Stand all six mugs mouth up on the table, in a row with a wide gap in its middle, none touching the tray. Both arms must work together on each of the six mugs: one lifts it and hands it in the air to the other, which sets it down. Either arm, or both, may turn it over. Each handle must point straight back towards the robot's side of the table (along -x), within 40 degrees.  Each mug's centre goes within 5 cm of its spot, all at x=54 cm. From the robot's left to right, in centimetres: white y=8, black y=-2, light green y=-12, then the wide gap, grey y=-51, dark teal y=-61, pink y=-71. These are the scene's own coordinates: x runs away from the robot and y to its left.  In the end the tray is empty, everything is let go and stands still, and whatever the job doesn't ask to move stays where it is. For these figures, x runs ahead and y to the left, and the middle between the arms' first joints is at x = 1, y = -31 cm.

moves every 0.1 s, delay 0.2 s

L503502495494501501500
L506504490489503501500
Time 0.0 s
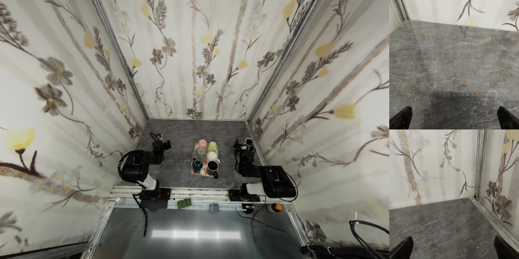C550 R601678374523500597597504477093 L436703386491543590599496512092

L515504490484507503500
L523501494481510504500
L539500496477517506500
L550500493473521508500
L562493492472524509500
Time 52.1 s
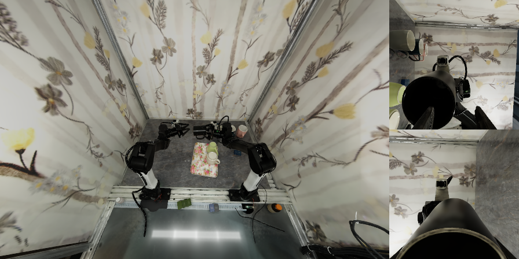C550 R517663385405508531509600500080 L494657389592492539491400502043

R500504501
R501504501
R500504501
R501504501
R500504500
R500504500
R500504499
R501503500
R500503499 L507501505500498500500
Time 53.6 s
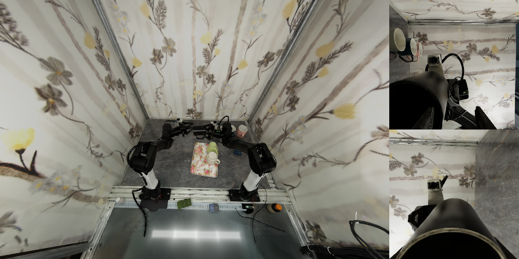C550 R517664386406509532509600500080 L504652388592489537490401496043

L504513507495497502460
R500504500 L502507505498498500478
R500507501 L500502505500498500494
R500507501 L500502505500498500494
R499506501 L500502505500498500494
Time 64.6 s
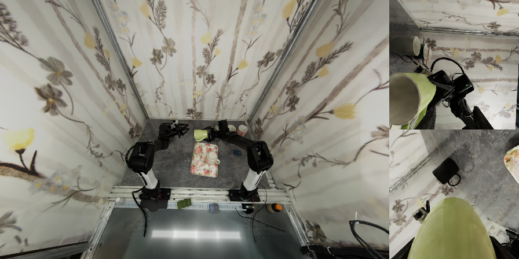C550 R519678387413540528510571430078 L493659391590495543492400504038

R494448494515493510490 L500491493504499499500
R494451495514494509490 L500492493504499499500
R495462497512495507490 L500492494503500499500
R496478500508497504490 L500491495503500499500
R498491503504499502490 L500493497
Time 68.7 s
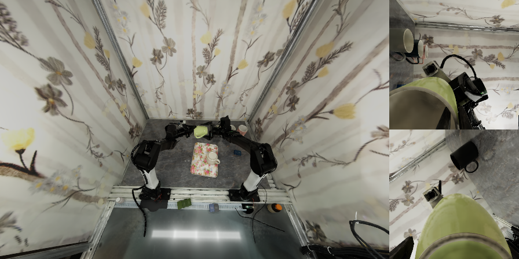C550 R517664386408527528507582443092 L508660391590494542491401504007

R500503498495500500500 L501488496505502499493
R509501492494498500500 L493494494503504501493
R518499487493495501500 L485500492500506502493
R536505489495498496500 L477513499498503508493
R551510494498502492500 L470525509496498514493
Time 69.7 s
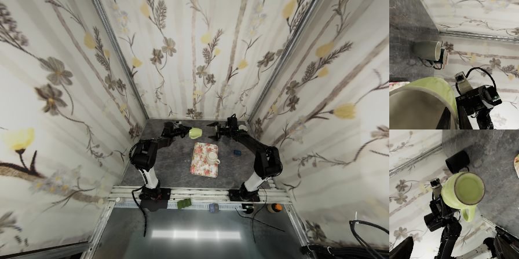C550 R530665383410535527518585450092 L499671397588514544510401513007

R512539464515486465500 L486529508498500535493
R516535466515485465500 L484533509497501538493
R519532467515485464500 L484537509495503540493
R522530469514484465500 L483541506493505542493
R524528470514484465500 L481541503492506542493
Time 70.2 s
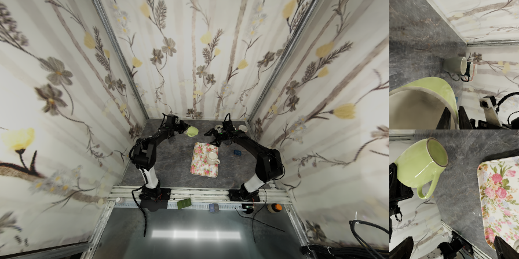C550 R529676372423560521555579475092 L494674406575545549546412510007

R527526472514484465500 L478537500491507542493
R528526473514484464500 L475533500491507542493
R530527474512484464500 L472529500491507542493
R532529474511484463500 L469526499491507542493
R533530475509484464500 L469524498492507540493
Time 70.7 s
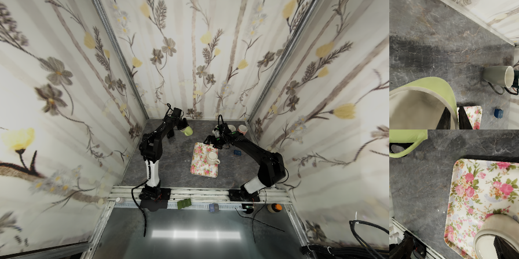C550 R532682363444580523583556507092 L490682414547576545582444510007

R532529475508484465500 L470522498492506539493
R530527477507486468500 L473521499494506535493
R528525479506487470500 L476520501496505532493
R526523482505490475500 L483525502497505524493
R523521485504492479500 L491529505499505517493
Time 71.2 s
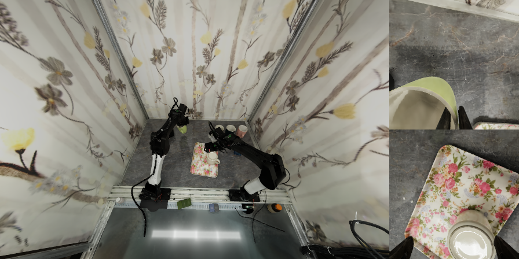C550 R534688357467591527591523535092 L484685422515588545598481504007

R522522485501495483500 L492535500496504512493
R521523485498497486500 L493540497495503509493
R519519488498499489500 L491541492493502508493
R518515490498501491500 L491541488492502508493
R517512492498501492500 L491530490493501507493
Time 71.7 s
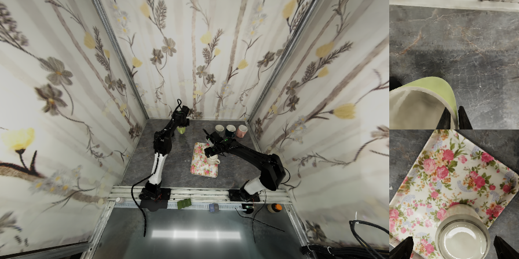C550 R536693353478593528588507546092 L482693424505589545600494501007

R516511492498502493500 L492520492495501506493
R516510492497502493500 L493514493496501506493
R517511492497502493500 L493512493496501506493
R515509492497502494500 L492512492496501506493
R512506493498502495500 L493513492496501506493
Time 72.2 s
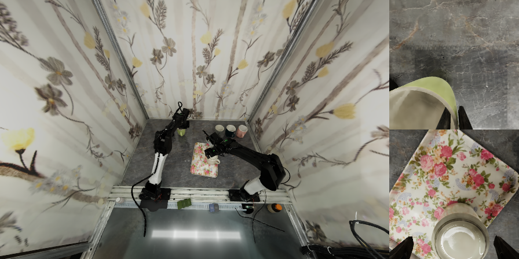C550 R537695353480594528588505547092 L482699423504591542600496500007

R508502496498501497500 L493512491496501505493
R504500498 L495511492496501504493
L497508493497501502493
L496507494497500501493
L496507494497499501493
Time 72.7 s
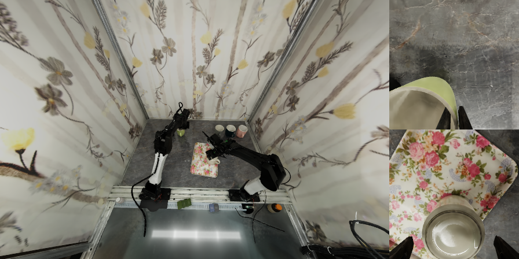C550 R540697351485595526589501546092 L481700423501591542600500499007

L497507494496499501493
L497507494496499501493
R498499501 L497507494496499501493
R498499501 L497507494496500501493
R499499501 L498506494496500501493
L498506494497500501493
R498499501 L499506494497500501493
R498499501 L498506494497500501493
R498499501 L498506495497500501493
R498499501 L498506495497500501493
R498499501 L498506495497500501493
R498499501 L498506495497500501493
L499505496
L499505496
L499505496
L499505496
L499505496
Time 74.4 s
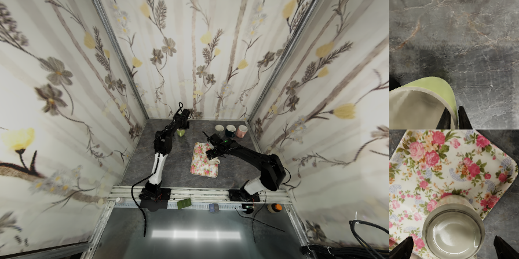C550 R540697351485595526589501546092 L481700423501591542600500499007

L499505496
R498503503502500501500 L498505496497500501533
R495507506504501503500 L498505496497500501533
R495516505504501503500 L500504498498500500524
R498526503503501502500 L504497507503500498500
R503533498500501499500 L506492510505500497500
R505535496499501498500 L506491510506500497500
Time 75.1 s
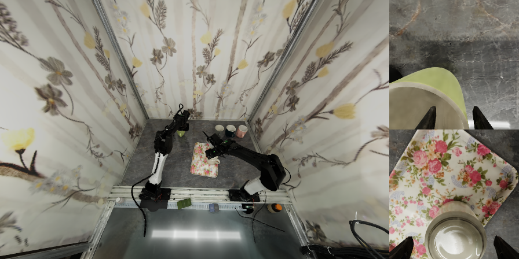C550 R539698352482594529589502546092 L479704419497594535600504499038

R506533495498501497500 L505491510506500497500
R507530493497501497500 L504492509505500497500
R506521495498501497500 L503493506503500497500
R504515496 L503495503
R504512496498501498460 L503495501
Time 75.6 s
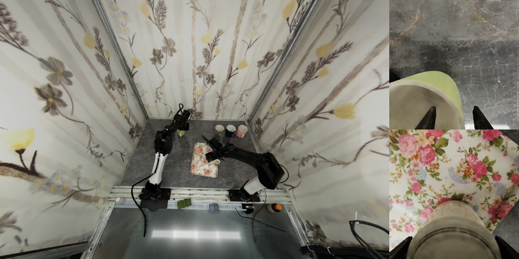C550 R540707351483595528589502546092 L480703421498593538600502499038

R505511496498501498460 L502495500
R505512495498501498460 L501496500
R505512495498501498460 L501496500
R505512495498501498460 L500496500
R509504489496500496490 L498487491498500501500
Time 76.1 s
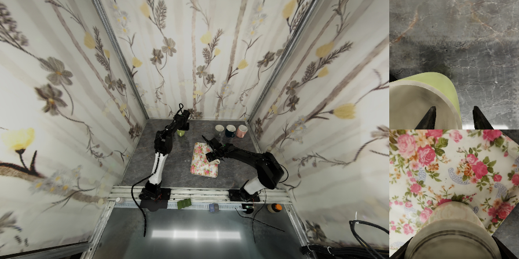C550 R540707351483594528589502546082 L480703421500592538600501499038

R514497484493500495490 L495479482495499502500
R502481487493501502490 L509447487503502493500
R489465492494501510490 L523416496513504483500
R476457501496504521490 L529412499517506473500
R464450513499507531490 L530419501518508467500
R462451521500509537490 L527441500516509465500
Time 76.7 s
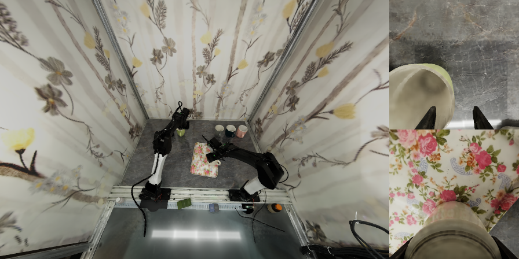C550 R539706348483596522589506545082 L483692418508592539600493497038

R460453526500510540490 L523463500513510465500
R459452528501509543490 L521474500513510464500
R459451528501509544490 L522471499515511463500
R462451527500507544490 L523462495518512462500
R465450525500506544490 L523454493520513461500
